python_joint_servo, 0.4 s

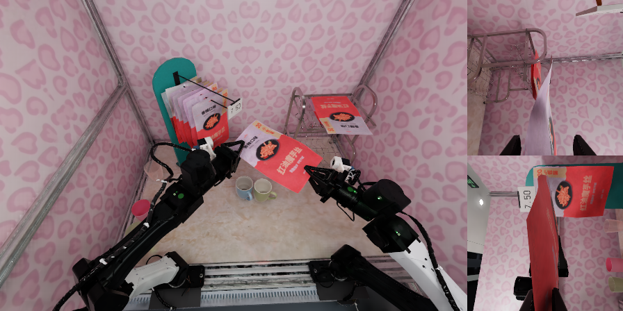R joints 30 32 45 -7 -19 92, 194 -136 405, 66 74 10, 7 8 -99, 12. L joints -41 60 61 -3 1 -85, 285 60 413, 75 -66 -3, -3 -8 100, 43. Camera -145 95 870, 66 -2 -75, -3 -100 0
right.servo_j([0.516, 0.550, 0.792, -0.124, -0.336, 1.603])
right.gripper.move(0.012)
left.servo_j([-0.708, 1.041, 1.070, -0.045, 0.016, -1.480])
left.gripper.move(0.043)

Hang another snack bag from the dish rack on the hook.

right.servo_j([0.516, 0.550, 0.793, -0.124, -0.336, 1.603])
right.gripper.move(0.006)
left.servo_j([-0.710, 1.108, 1.103, -0.005, 0.005, -1.547])
left.gripper.move(0.044)
